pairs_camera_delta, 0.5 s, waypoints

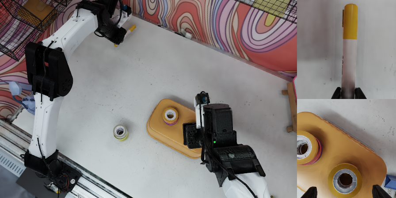R 153 88 617, -4 -13 99, 99 -10 3, 66. L -124 -260 844, 22 6 97, 81 55 -21, 15. Camera 742, -1 -37 -93

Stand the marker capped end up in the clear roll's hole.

R: position x=+1 y=-1 z=-1 rotation rx=+0.1 ry=+0.0 rz=+0.3 grip=+1 | L: position x=+34 y=+78 z=-89 rotation rx=+12.2 ry=+14.3 rz=+0.6 grip=-7
